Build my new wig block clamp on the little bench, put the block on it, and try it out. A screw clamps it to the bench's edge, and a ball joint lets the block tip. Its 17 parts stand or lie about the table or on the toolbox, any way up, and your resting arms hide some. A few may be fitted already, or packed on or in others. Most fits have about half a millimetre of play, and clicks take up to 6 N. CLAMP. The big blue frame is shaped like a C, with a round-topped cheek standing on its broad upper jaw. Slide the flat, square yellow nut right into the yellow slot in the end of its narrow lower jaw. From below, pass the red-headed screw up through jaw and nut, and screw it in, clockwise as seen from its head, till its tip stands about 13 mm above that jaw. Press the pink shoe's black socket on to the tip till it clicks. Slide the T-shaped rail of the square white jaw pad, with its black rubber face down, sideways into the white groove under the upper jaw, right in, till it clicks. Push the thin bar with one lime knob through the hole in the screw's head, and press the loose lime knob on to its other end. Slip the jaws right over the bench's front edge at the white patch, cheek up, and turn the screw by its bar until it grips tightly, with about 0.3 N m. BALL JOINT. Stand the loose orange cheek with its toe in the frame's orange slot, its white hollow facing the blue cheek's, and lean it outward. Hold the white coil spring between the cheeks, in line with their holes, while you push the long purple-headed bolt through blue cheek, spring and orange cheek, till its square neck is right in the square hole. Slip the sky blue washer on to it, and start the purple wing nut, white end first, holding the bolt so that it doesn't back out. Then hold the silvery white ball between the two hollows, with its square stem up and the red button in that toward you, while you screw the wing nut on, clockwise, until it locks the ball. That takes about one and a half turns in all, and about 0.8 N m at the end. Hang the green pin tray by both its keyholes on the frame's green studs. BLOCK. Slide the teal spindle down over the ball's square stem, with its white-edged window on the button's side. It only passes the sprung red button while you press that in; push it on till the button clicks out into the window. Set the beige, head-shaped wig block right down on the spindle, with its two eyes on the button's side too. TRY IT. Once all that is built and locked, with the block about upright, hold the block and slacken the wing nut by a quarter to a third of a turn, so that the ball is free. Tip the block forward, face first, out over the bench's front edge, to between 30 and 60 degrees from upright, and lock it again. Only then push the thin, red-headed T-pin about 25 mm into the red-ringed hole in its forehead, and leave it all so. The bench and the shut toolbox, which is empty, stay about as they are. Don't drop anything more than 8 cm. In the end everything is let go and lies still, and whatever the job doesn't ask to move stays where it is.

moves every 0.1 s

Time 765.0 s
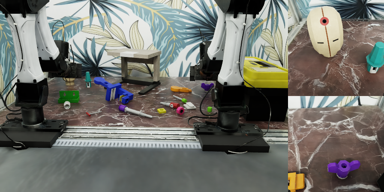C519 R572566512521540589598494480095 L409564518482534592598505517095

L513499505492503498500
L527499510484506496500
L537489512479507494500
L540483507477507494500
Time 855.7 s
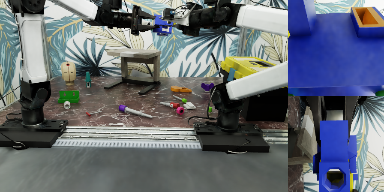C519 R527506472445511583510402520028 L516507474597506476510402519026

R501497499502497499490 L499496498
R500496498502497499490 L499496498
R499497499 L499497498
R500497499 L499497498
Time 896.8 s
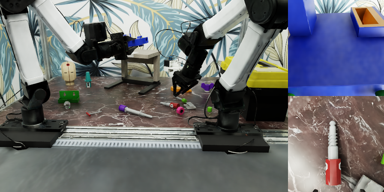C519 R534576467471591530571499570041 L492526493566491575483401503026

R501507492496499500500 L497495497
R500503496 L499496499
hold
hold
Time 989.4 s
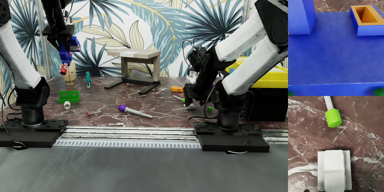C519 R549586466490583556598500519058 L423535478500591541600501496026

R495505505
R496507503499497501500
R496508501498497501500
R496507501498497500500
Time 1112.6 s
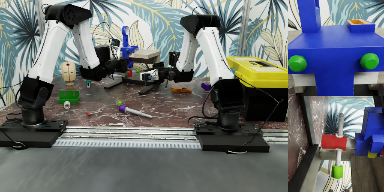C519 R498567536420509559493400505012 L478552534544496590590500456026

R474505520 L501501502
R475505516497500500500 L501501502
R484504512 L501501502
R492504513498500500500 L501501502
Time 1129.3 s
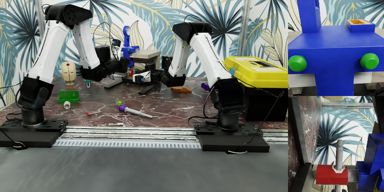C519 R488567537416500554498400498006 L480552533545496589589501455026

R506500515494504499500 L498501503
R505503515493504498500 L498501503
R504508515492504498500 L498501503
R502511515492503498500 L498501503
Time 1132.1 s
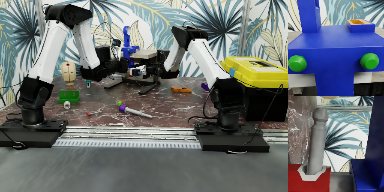C519 R481563550411501546498400498006 L479552533545496589589502455026

R501511499496501499495 L498501503
R501508499 L498501503
R501508499 L498501503
R501507499 L498501503
R500507499498500499509 L498501503
R500507498 L499501503
R500507498 L498501503
R500507499 L498501503
R500506499 L498501503
R500506499 L498501503
R500506499 L498501503
R500506499 L498501503
R500504499 L498501503
R500504499 L498501503
R500504499 L498501503
R500504499 L498501503
R500504500 L498501503
R500504500 L498501503
R500504500 L498501503
R500503500 L498501503
R500503500 L498501503
R500503500 L498501503
R500503500 L498501503
R500503500 L498501503
R500503500 L498501503
R506502496499500500490 L498501503
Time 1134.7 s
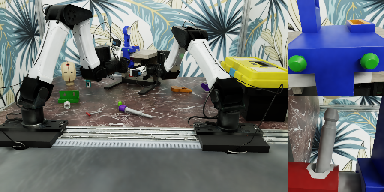C519 R481565550411502546497400499000 L479552533545496589589502455026

R511500492500499501500 L498501503
R517500489 L498501503
R520500488 L498501503
R521499489 L498501503
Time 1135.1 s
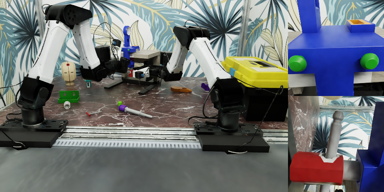C519 R485565548411501546498400498000 L479552533545496589589502455026

R522498490 L498501503
R517496494 L498501503
R515497496499500500514 L498501503
R513496497499500500511 L498501503
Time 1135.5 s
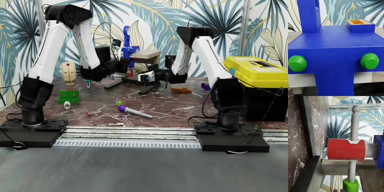C519 R492574544412509546495401510008 L479552533545496589589502455026

R508480498506500502508 L498501503
R502456503515499505500 L498501503
R503450505517499506500 L498501503
R505452505516499506500 L498501503
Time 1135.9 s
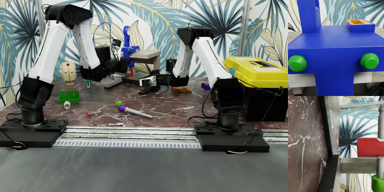C519 R494579542412513545493401515012 L479552533545496589589502455026

R507454504516500506500 L498501503
R508456505515500505500 L499501503
R507457505515500505500 L498501503
R505457506514500505500 L498501503
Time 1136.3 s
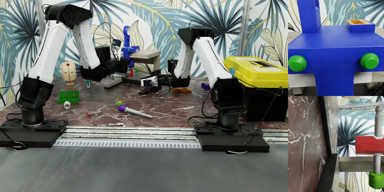C519 R495579541412512545494401513012 L479552533545496589589502455026

R504458507514501505500 L498501503
R503458507513501505500 L498501503
R502458507513500504500 L498501503
R502458507513500504500 L498501503
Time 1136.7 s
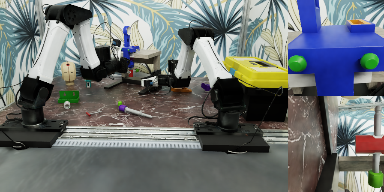C519 R495579541412511545494401513012 L479552533545496589589502455026

R502458507513500504500 L498501503
R502459507513501504500 L498501503
R501459507513500504500 L499501503
R498460505513500504500 L498501503
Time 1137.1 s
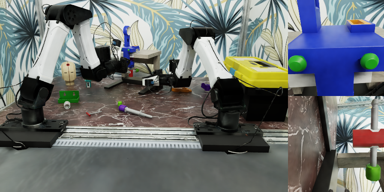C519 R497577542412510546495401513012 L479552533545496589589502455026

R496463504513499503500 L498501503
R496470503511499503500 L498501503
R496482501507499502500 L498501503
R497492501504499501500 L498501503
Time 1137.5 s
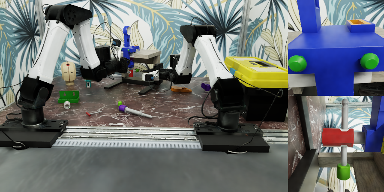C519 R497569543412503547498400503012 L479552533545496589589502455026

R498498501 L498501503
L498501503
R500502500 L498501503
R500504500 L498501503
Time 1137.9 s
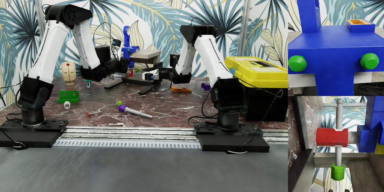C519 R497568544412502547499400501012 L479552533545496589589502455026

R500505499 L498501503
R500504499 L498501503
R500504500 L498501503
R500504500 L498501503
R500504500 L498501503
R500504500 L498501503
R493504503 L498501503
R485503506 L498501503
R481503508 L498501503
R479508507 L498501503
R482515506496501499500 L498501503
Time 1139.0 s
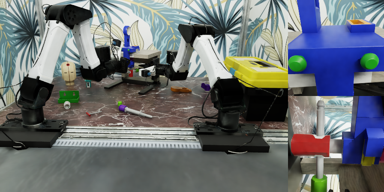C519 R491562546411499545500400497012 L479552533545496589589502455026

R486521507495501499500 L498501503
R487522507494502499500 L498501503
R487521507494502499500 L498501503
R486518507495502499500 L498501503
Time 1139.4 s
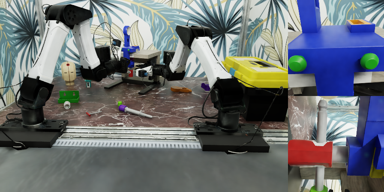C519 R488563548411499545500400497012 L479552533545496589589502455026

R486518507495501499500 L499501503
R487518506495501499500 L498501503
R488519505494502499500 L498501503
R490520504494502498500 L498501503
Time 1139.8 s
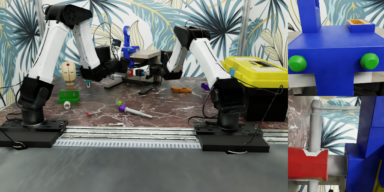C519 R485563549411499545500400497012 L479552533545496589589502455026

R489520504495501499500 L498501503
R489519505495501499500 L498501503
R490520505495501499500 L498501503
R492521503495501498500 L498501503
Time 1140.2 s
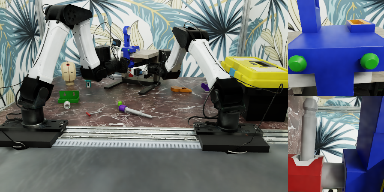C519 R482562551411498545500400496012 L479552533545496589589502455026

R494522501494501498500 L498501503
R496522500494501498500 L498501503
R496522500495502498500 L499501503
R496522500495502498500 L498501503
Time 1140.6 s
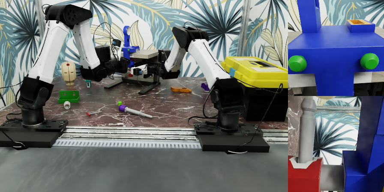C519 R482562551411498545500400496012 L479552533545496589589502455026

R496522500495502498500 L498501503
R497522500495501498500 L498501503
R497521499495501498500 L498501503
R498521499495500498500 L499501503
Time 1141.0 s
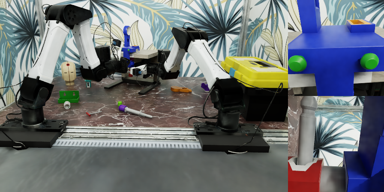C519 R482562552411497545501400495011 L479552533545496589589502455026

R498521498494500498500 L499501503
R498520498494500498500 L499501503
R499518498494500498500 L499501503498499498490
R499518498494500498500 L499501503498499497490
R499518498494500498500 L499501503498499497490
R499518498494500498500 L499501503498499497490
R499518498494500498500 L499501503498499497490
R499518498494500498500 L499501503498499497490
R499518498494500498500 L499501503498499497490
R499518498494500498500 L499501503498499497490
R499518498494500498500 L499501503498499497490
R499518498494500498500 L499501503498499497490
R502514499493500498500 L499501503498499497490
R505510500493500498500 L499501503498499497490
R506506499493500498500 L499501503498499497490
R508502499493500499500 L499501503498499497490
R514500496494500499500 L499501503498499497490
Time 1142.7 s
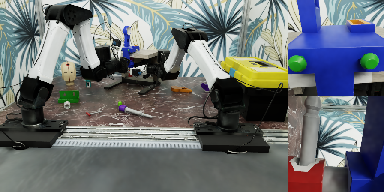C519 R481562552411496546501400494011 L479552533545496589589503455026

R519500492495501499500 L499501503498499497490
R524500490496501499500 L499501503498499497490
R525499488497501500500 L499501503498499498490
R528496490 L499501503498499498490
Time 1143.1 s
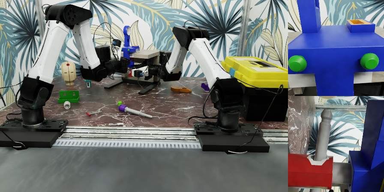C519 R484564548412498547500400496011 L479552533545496589589503455026

R530495491498502500500 L499501503498499498490
R528496493497505500516 L499501503498499498490
R526497496498508500516 L499501503
R521502497496509500509 L499501503498499498490
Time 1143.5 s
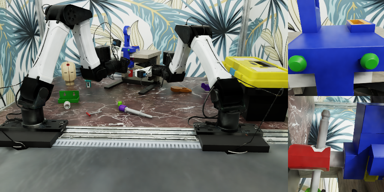C519 R489563545413497550501400495026 L479552533545496589589503455026

R517508498495509499500 L499501503
R514506498495508499500 L499501503498499498490
R511493499501507501500 L499501503498499498490
R509481500505506502500 L499501503
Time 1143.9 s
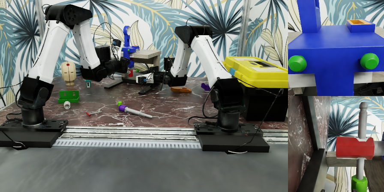C519 R493574544418508557496400509027 L479552533545496589589503455026

R506477499507504502500 L499501503498499498490
R504474498508503503500 L499501503498499498490
R503469500510502503500 L499501503498499498490
R503466501511501504500 L499501503
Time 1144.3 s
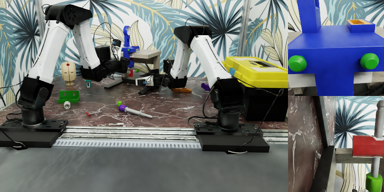C519 R493578543421512560495401512027 L479552533545496589589503455026

R503463502511500504500 L499501503
R503463501511499504500 L499501503
R503463501511499504500 L499501503498499498490
R503463501511499504500 L499501503
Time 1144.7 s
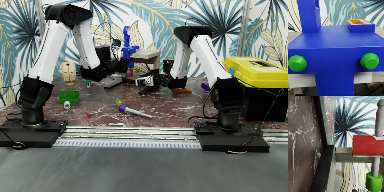C519 R493578543421511561495401512027 L479552533545496589589503455026

R503463502511499504500 L499501503498499498490
R502465503510499504500 L499501503
R501470502508499503500 L499501503
R500479500505499502500 L499501503
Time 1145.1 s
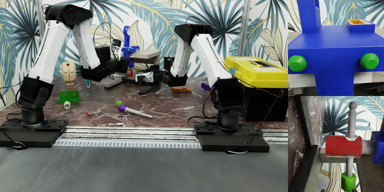C519 R493571543421505561497400504027 L479552533545496589589503455026

R500492500 L499501503498499498490
L499501503498499498490
R501506500 L499501503
R501507500 L499501503
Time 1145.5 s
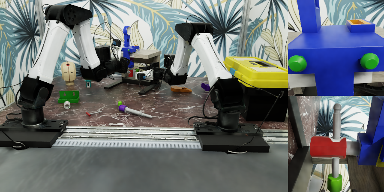C519 R493567543420502560499400501027 L479552533545496589589503455026

R501506500 L499501503
R502506501 L499501503498499498490
R501506501 L499501503
R501506500 L499501503498499498490
R501506500 L499501503
R501505500 L499501503498499498490
R501505500 L499501503
R500504500 L499501503
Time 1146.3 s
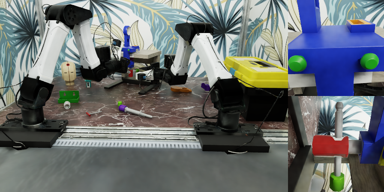C519 R493568543420502560498400502027 L479552533545496589589503455026

R500503500 L499501503
R500503500 L499501503
R500502500 L499501503
R500502500 L499501503498499498490
R500502500 L499501503
R500502500 L499501503
R500502500 L499501503498499498490
R500502500 L499501503
R500502500 L499501503
R500502500 L499501503
L499501503
R498504504499497499500 L499501503
R495505509498493499500 L499501503
R492503512499493499500 L499501503
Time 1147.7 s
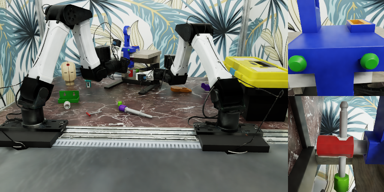C519 R493569545419504558498400504027 L479552533545496589589503455026

R491499511500495499500 L499501503
R491498506501496499500 L499501503
R490497505501497500500 L499501503
R489497506 L499501503
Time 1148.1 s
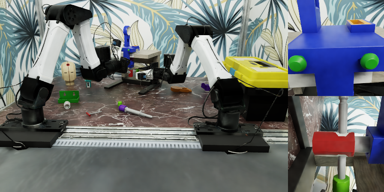C519 R492569547418504556498400504027 L479552533545496589589503455026

R491498504 L499501503
R491498504 L499501503
R489497504502499500500 L499501503
R489497504 L499501503
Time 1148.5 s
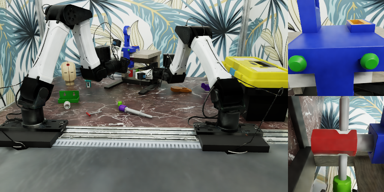C519 R491569549417504556498400504027 L479552533545496589589503455026

R490497502 L499501503
R491497501 L499501503
R492497501 L499501503
R492497501 L499501503
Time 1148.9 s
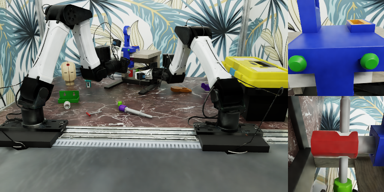C519 R491569549417504556498400504027 L479552533545496589589503455026

R492497501 L499501503
R493497500 L499501503498499498490
R495499500 L499501503
R499500500 L499501503
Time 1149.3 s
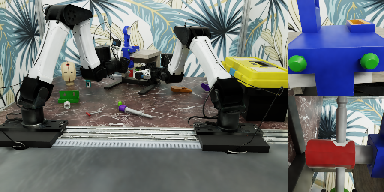C519 R488568549416503555498400503027 L479552533545496589589503455026

R501500501 L499501503
L499501503
L499501503
L499501503
L499501503
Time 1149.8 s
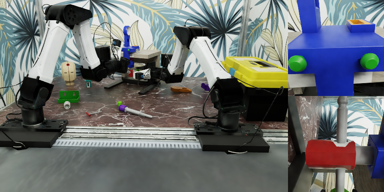C519 R488568549416503555498400503027 L479552533545496589589503455026

R501500501500500500495 L499501503
R501500501500500500495 L499501503
R501500501500500500495 L499501503
R501500501500500500495 L499501503
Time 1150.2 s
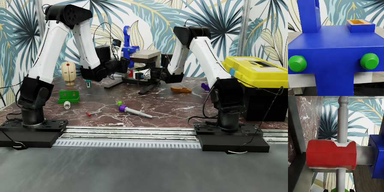C519 R488568549416503555498400503020 L479552533545496589589503455026

R501499501500500500495 L499501503
R500499500500500500495 L499501503
R500500500500500500495 L499501503
R500500500500500500495 L499501503
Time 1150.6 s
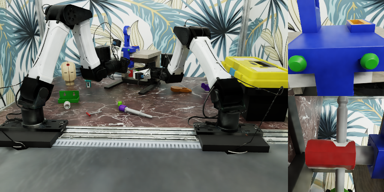C519 R488568549416503555498400502017 L479552533545496589589503455026

R501500500500500500495 L499501503
R500500500500500500509 L499501503
L499501503
L499501503
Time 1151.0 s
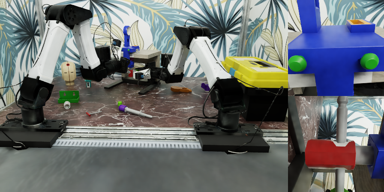C519 R488568549416503555498400502017 L479552533545496589589503455026

L499501503498499498490
L499501503
L499501503
L499501503
L499501503
L499501503
L499501503
L499501503
L499501503
L499501503
R502499499501503500500 L499501503498499498490
R504497499501505501500 L499501503
R506498497501507501500 L499501503
R506498495501508501500 L499501503
R505498493500508501500 L499501503
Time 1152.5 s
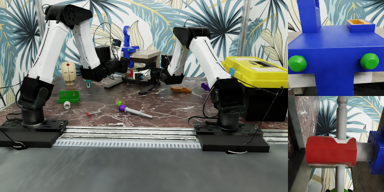C519 R489568549420501559499400500018 L479552533545496589589502455026

R505498493498507500500 L499501503
R505499491497506500500 L499501503
R504500490497505500500 L499501503
R504500489497504500500 L499501503
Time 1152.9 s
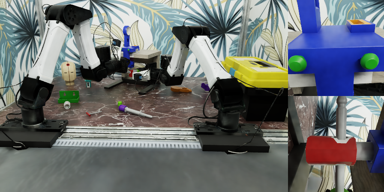C519 R491568548424500565499400499018 L479552533545496589589501455026

R503501488496503500500 L499501503
R502501489496501500500 L499501503
R501501490496500499500 L499501503
R500501492496499499500 L498501503
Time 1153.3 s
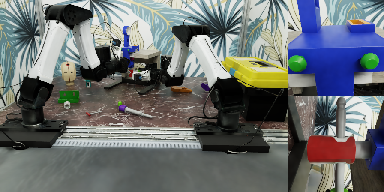C519 R491568547426500567499400499018 L479552533545496589589501455026

R499501492496499499500 L498501503
R499501492496499499500 L499501503
R499501493496499500500 L499501503
R499501494497499500500 L498501503
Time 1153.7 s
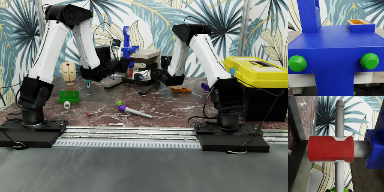C519 R492568546426502567499400501018 L479552533545496589589501455026

R498501495 L498501503
R497501496 L498501503
R497501497 L499501503
R497501498 L498501503
